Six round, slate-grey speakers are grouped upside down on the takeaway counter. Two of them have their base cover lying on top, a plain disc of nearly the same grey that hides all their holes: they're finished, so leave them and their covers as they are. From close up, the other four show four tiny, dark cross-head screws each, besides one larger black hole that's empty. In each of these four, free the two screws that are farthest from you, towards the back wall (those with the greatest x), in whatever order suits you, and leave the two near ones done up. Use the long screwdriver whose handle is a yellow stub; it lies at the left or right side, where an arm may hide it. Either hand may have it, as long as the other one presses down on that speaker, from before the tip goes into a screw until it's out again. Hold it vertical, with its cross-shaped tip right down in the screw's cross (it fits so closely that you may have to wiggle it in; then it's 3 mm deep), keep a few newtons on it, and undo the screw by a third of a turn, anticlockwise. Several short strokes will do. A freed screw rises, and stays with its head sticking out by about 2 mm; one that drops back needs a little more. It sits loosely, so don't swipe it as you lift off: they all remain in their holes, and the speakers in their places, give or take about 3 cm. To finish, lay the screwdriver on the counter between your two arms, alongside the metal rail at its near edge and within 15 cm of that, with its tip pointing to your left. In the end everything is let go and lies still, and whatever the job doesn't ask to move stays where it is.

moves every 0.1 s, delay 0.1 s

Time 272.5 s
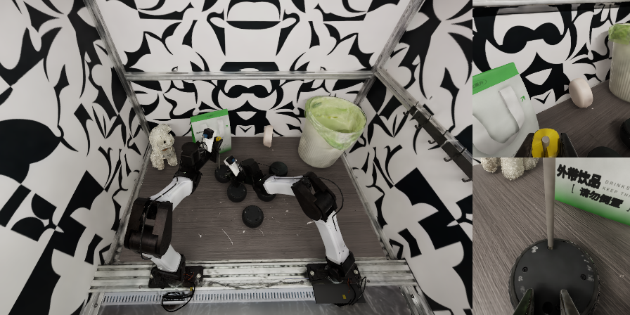C551 R492714394430550551559501580023 L487659402550510586586507449022

R503515494496499496500 L487519515484499495490
R503515494496499496500 L482515509488500491490
R503514494496500497500 L484514500494499493490
R503515494496500497500 L490513494498499496490
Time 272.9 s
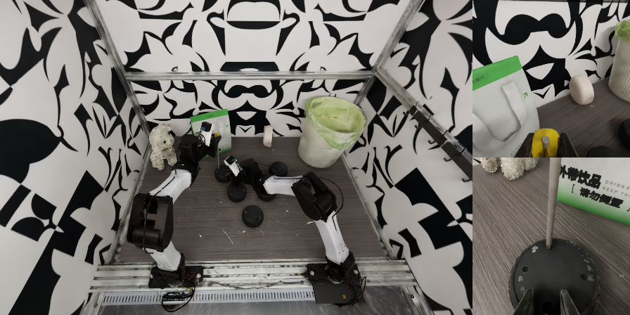C551 R492714394430550551559501580023 L483659406550513585586498450022

R503515494496500496500 L494512489502499499490
R503515494496499496500 L495511489
R503515494496499496500 L501507492501499502490
R503515494496499497500 L506503495500499503490
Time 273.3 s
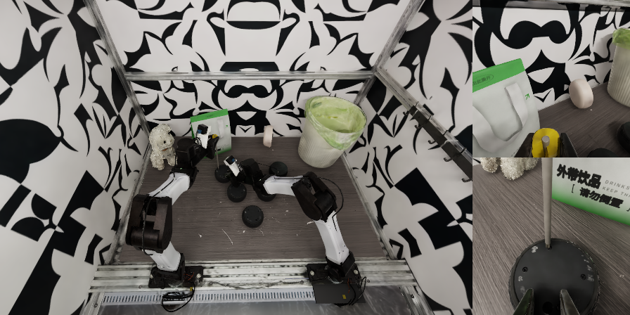C551 R492714394430550551559501580023 L482659404551507586586499449022

R503515495496500497500 L506504495499499503490
R503515494496500497500 L504504496499499503490
R503515494496499496500 L502504496
R503514495496499496500 L501504497
